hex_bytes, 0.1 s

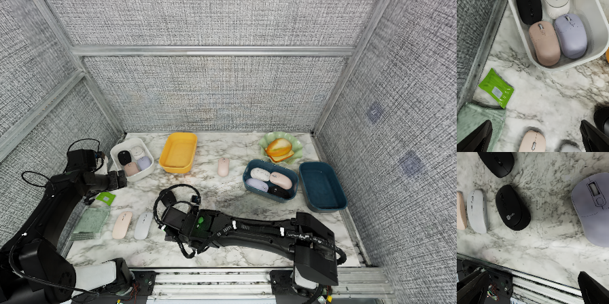R -149 682 195, -38 90 23, 92 39 -1, 92. L -461 651 373, -15 87 47, 95 0 31, 92. Camera 797, 0 77 64, 100 0 0

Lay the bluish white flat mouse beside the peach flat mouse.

8037FF805800800800000800800800800800800009
